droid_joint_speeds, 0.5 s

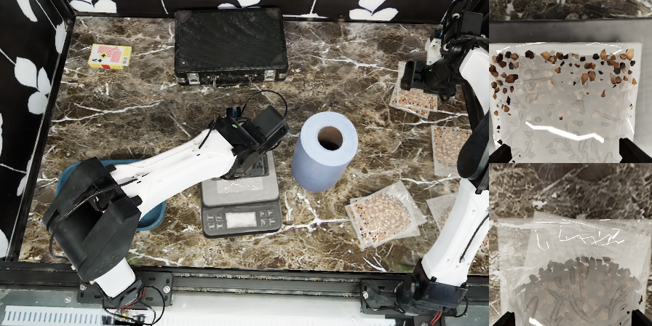R joints -9 132 108 -49 -1 -2, 517 -387 40, 31 -4 -95, -14 -99 -1, 74. L joints -46 103 72 -50 -12 -52, 271 72 66, 24 4 -97, 13 -99 -1, 75. Camera -1 53 821, 35 0 -94, 3 -100 1

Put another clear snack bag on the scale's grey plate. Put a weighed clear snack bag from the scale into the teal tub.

[0.00, -0.04, 0.07, -0.21, 0.01, 0.00, 0.52, 0.00, -0.05, 0.11, -0.25, 0.00, 0.00, 0.51]
